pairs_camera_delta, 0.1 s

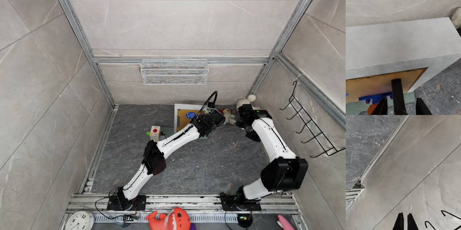R 489 114 766, 73 39 56, 49 -87 -3, 7. L 203 30 846, 20 -19 96, 97 19 -16, 33. Camera 901, 0 -64 -77

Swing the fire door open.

R: grip=-1 | L: position x=+0 y=+0 z=+0 rotation rx=-0.1 ry=-0.4 rz=+0.3 grip=-33
